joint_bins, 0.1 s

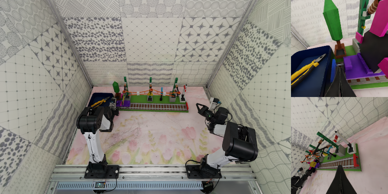R joints -22 89 29 47 -44 34, 396 -337 159, 91 38 -17, 17 -71 -69, 0. L joints -1 118 36 69 1 14, 470 300 65, 97 -2 -24, -7 -98 -20, 0. Camera -135 44 878, 64 0 -76, 0 -100 0

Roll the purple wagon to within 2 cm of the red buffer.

128 128 128 128 128 128 0 128 128 128 128 129 128 0
